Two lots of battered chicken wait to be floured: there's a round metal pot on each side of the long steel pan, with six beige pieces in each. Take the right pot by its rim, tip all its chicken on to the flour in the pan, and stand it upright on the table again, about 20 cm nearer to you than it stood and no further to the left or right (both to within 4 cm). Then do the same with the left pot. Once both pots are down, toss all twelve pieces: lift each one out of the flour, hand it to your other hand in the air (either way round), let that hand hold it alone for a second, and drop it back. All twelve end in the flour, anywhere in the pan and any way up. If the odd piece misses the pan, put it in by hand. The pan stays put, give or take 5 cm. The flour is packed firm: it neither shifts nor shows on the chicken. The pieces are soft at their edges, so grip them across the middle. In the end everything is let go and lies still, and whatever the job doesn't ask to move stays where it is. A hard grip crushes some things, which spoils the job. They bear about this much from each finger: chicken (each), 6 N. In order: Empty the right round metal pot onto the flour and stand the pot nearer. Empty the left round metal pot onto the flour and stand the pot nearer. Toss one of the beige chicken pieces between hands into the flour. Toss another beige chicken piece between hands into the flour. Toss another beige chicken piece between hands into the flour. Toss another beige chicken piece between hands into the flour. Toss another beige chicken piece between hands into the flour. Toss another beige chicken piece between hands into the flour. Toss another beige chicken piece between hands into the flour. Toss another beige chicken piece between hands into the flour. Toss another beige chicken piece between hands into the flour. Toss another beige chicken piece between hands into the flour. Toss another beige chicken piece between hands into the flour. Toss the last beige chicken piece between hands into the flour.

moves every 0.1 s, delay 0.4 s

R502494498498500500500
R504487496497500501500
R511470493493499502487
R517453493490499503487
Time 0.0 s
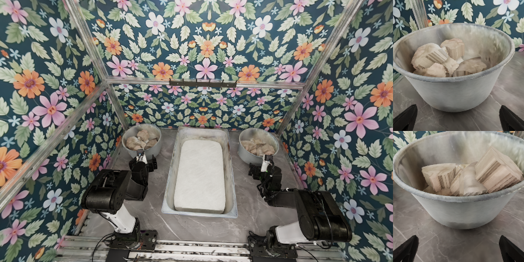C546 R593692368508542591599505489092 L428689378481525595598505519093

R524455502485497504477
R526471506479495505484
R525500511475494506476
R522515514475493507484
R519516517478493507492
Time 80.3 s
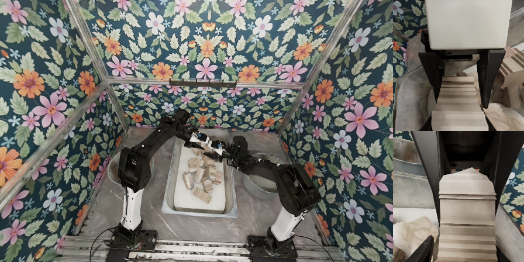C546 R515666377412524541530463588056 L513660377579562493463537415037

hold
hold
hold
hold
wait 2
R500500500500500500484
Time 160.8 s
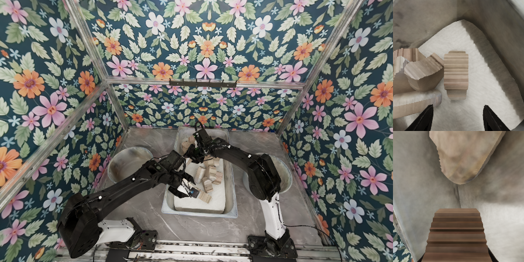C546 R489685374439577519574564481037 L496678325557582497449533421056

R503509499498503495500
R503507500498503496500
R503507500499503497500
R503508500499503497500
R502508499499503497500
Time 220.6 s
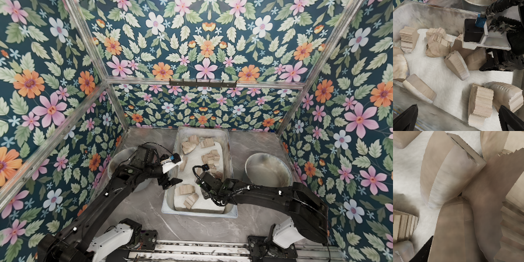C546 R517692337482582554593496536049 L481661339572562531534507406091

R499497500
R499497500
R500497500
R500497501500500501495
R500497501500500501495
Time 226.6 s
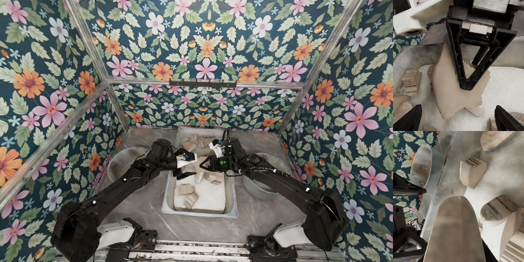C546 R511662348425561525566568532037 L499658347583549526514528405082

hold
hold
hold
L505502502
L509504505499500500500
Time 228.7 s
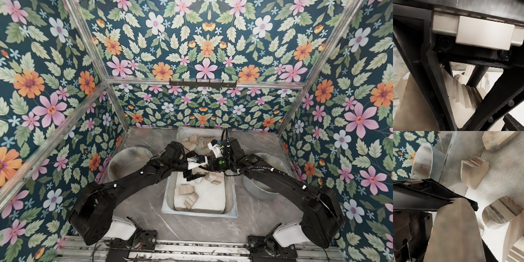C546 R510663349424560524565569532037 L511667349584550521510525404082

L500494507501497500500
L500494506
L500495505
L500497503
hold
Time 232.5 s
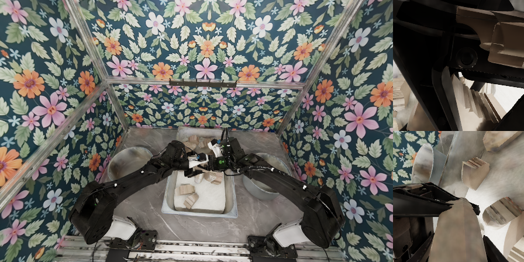C546 R510662349424560524565569532053 L511666351583550524513526404063

R532485485510491499500
R527492486508491498500
R532498486512489497500
R534506484514486496500
R528511484510487496500
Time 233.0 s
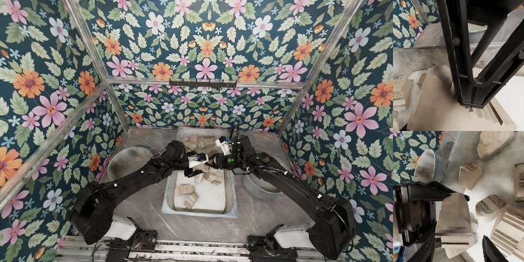C546 R519655348424559528565567535053 L511666351583550525513526404063

R532510485513487496500 L500500499
R533509484516485496500 L500500498499501501500
R527510484512487497500 L500500498
R528510484514486498500 L504504487495503503500
R529511484516483498500 L507508476491505505500
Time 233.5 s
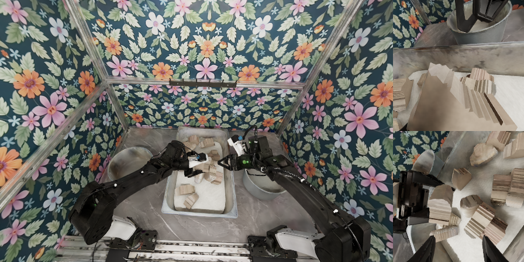C546 R533652347425557533565556551053 L511666351583550525513526404063

R525512484512486498500 L507507477491505505500
R523510484512486498500 L506512474489505506500
R519509482513484499500 L506516471487505506500
R523510483513485500500 L509519466486506507500
R523512483513486500500 L509524463484507508500
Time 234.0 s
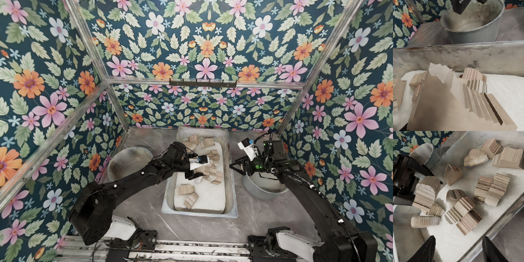C546 R547654346425555537562540567053 L513667347583552520509523403063

R519512483512485500500 L508529463483507509500
R517513483511485501500 L507534464482506510500
R510511484507487502500 L506537465481506510500
R503507485504489503500 L504537466482506510500
R497503485501492504500 L502533470484506509500
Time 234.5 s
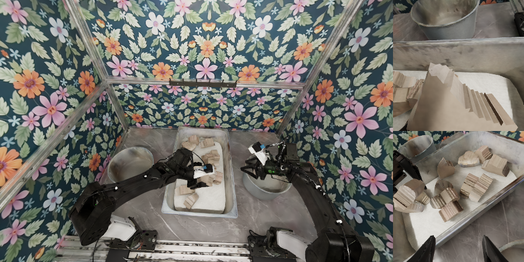C546 R559656345425553539556521580053 L516672335580560506499511401063

R496501487500494505500 L502528474486505507500
R497500489498496506500 L501524478487505506500
R496501490497497506500 L500519483489503505500
R495501491496497506500 L500516485490503504500
R495500491496498506500 L499515485491503504500
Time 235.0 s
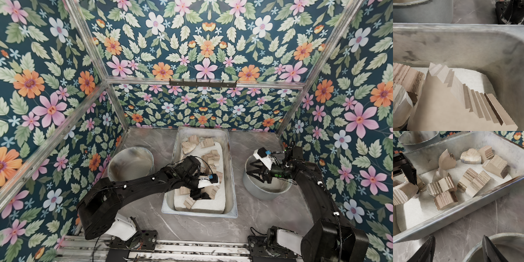C546 R565659343423552537548509587053 L519681324574567492492496400063

R495500491495498506500 L499516484491504505500
R495499491495499506500 L499517484491504505500
R495500493496499505500 L499518485490504505500
R497500495497499504500 L499517485490503505500
R498501496498500503500 L498515487491503504500
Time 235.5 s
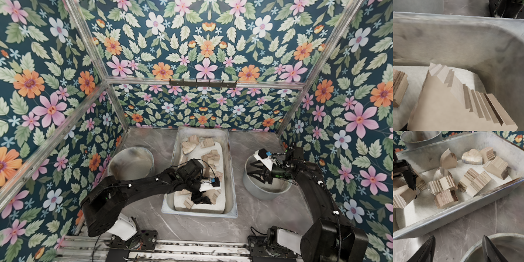C546 R565660343422551537546507588053 L520685320572568486490490401063

R499502497 L498512488492503504500
R499503498 L497510490493502503500
R500501500 L497510491494502503500
L497510491494502503500
L497510492494502503500
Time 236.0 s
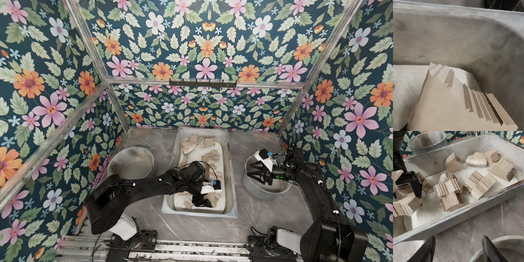C546 R564659341419548534545512589053 L521687317570569482489486402063

L497509493495502503500
L497507494496501502500
L498503497
hold
hold
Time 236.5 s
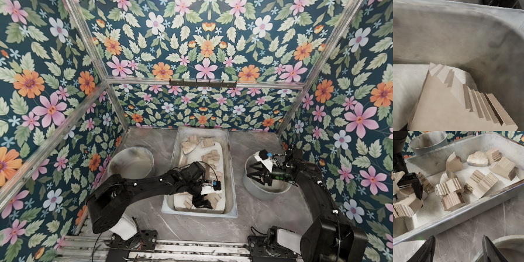C546 R564660341419548534545514588053 L521689316569569479488483402063

hold
hold
L500500501500500500516
L500500501500500500516
L500500501500500500510
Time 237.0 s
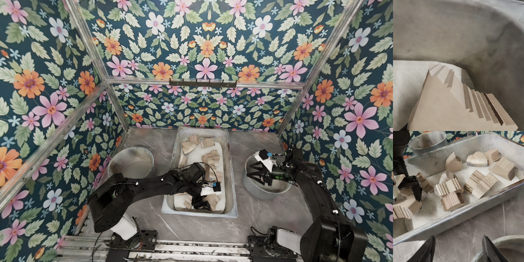C546 R564659341419548534545513588053 L520690315568570477487480403063

hold
L499499502
L498497502
L492487504501500501500
L486477506502500502500
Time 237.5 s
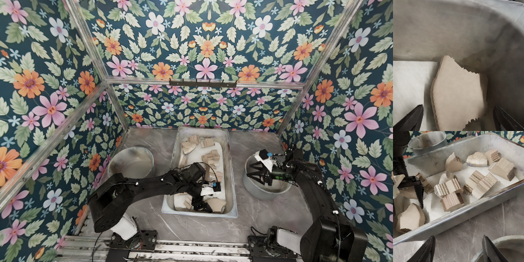C546 R564659341419548534545513588053 L520690314568569476487480403079

L482466515507500504500
L481457523511501505500
L482464521512501506500
L482473526513501511513
L481480530514501515513
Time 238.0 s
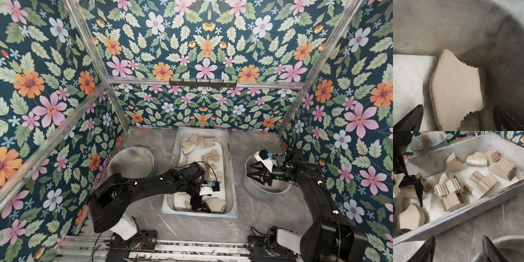C546 R564659341419548534545513588053 L518690314566571475488477403079

L484482534515500515507
L486488539516500517500
L486495539515500518500
L488496540515500518500
L490499537514499516500
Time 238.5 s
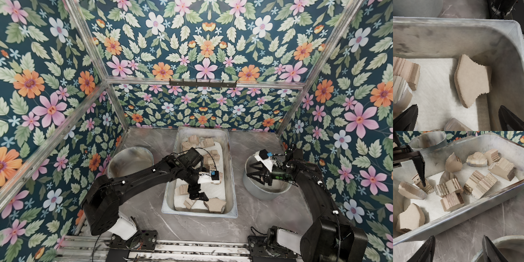C546 R564659341419548534545513588053 L515674325562577485487491401091

L491502532513499515500
L493504527512499513500
L494504524510499511500
L495501520509500509500
L496499518508500507500
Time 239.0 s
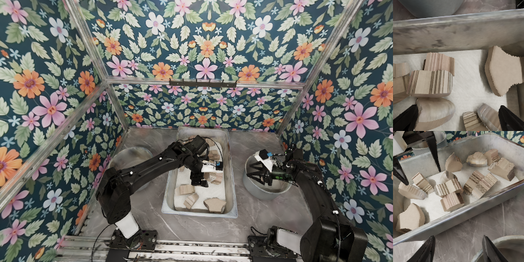C546 R564659341419548534545513588053 L515670339550587498487506401091

L497500515508500506500
L497502514507499506500
L498503514507499506500
L500503514507499506500
L500500512507500504500
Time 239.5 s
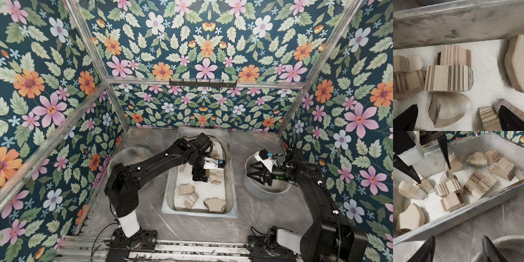C546 R564659341419548534545513588053 L515672345542591506486513402091

L501497509506500503500
L501495507505500502500
L501495507505500502500
L501495506505500501500
L500496506504500501500
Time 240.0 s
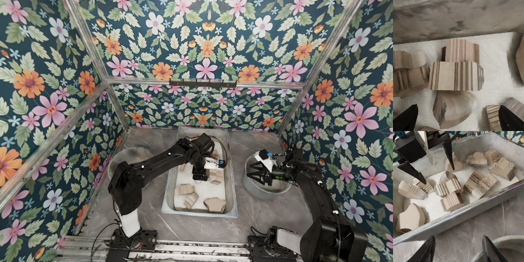C546 R564659341419548534545513588053 L515675348537592509486515402091

L501496505503500501500
L501497504
L500498502
hold
L499502499
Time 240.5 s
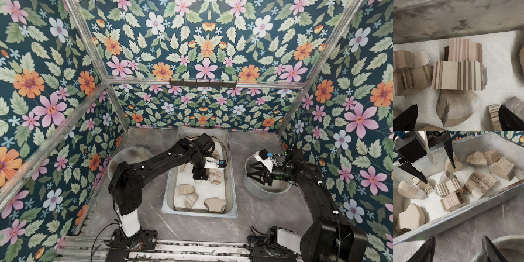C546 R564659341419548534545513588053 L515674349536593511486517403091

L499502499
L499501499
L499502499
L499502499
hold
hold
L499501499
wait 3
L503508500499501500500
L506515502499502500500
L510525504
L513529504
L514527504499502498500
L513516504500502497500
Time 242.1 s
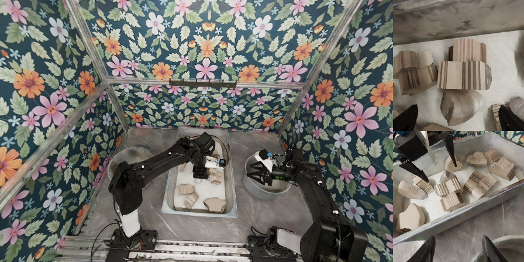C546 R564659341419548534545513588053 L515674350536593513486519403091

L512512504501501497500
L511510503501501497500
L510512501
L509512500
L508511500
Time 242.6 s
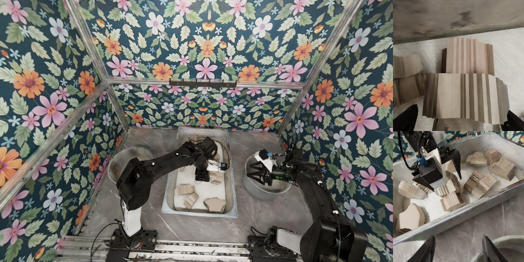C546 R564659341419548534545513588053 L518684351534594511484517403091

L507509501
L507509501
L507510501
L506508500
L505505499
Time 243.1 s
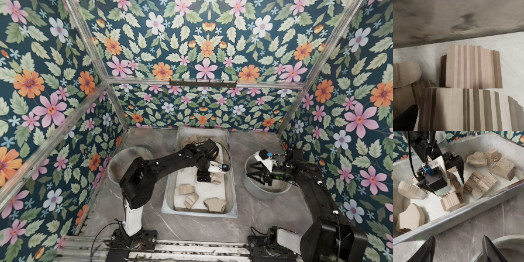C546 R564659341419548534545513588053 L520688352535593511483518403091

L503503499
L503502498
L503502498
L502502498
L502501499
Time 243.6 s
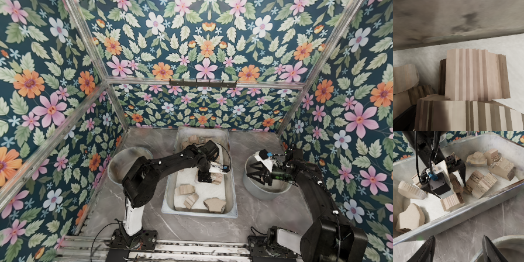C546 R564659341419548534545513588053 L521690353535593511483518403091

L502500499
L502499499
hold
hold
hold
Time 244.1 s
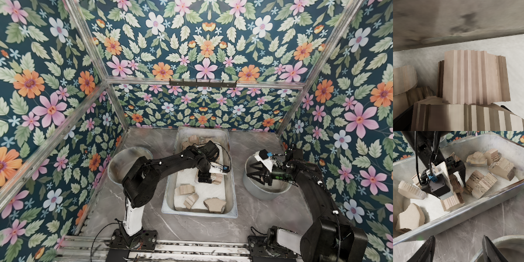C546 R564659341419548534545513588053 L521691353535593511483518403091

hold
L499500500500500500482
L499500500500500500482
L499500500500500500490
hold
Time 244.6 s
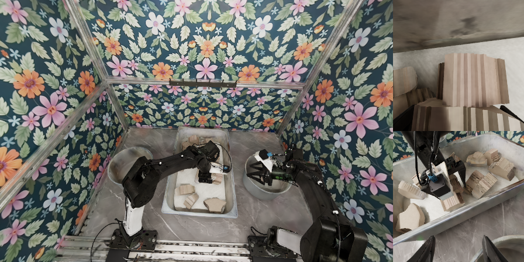C546 R564659341419548534545513588053 L522691352536593511483518403091

hold
hold
L500499501501500500495
L500499501501500500495
hold
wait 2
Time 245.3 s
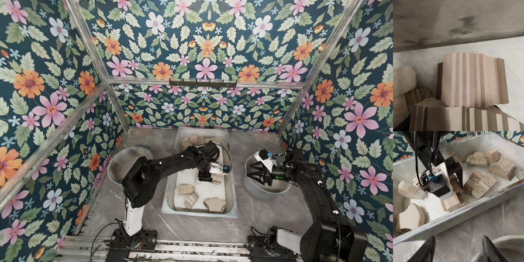C546 R564659341419548534545513588053 L522691352536593511483518403073

hold
hold
hold
hold
hold
L500499500500500500504
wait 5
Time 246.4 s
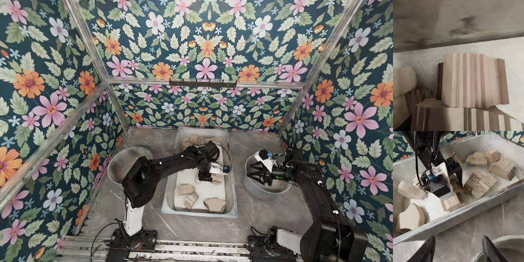C546 R564659341419548534545513588053 L522691352536593511483518403072

L500499500500500500494
L500499500500500500494
hold
hold
hold
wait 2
